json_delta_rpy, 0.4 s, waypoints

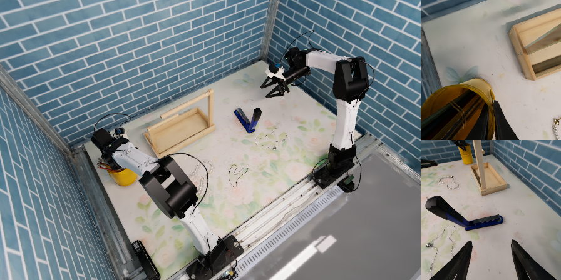R 427 -279 152, 29 79 -53, 94 -35 -1, 60. L 473 382 105, 44 -16 -88, -34 -94 1, 6. Camera -116 403 934, 48 -33 -81, -57 -82 0

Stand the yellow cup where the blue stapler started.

{"right": {"position": {"x": 0.3, "y": 0.2, "z": 0.0}, "rotation": {"roll": 0.1, "pitch": 0.1, "yaw": 0.0}, "grip": 0.67}, "left": {"position": {"x": 1.4, "y": -1.4, "z": -0.1}, "rotation": {"roll": -0.3, "pitch": -0.7, "yaw": -0.3}, "grip": 0.00}}
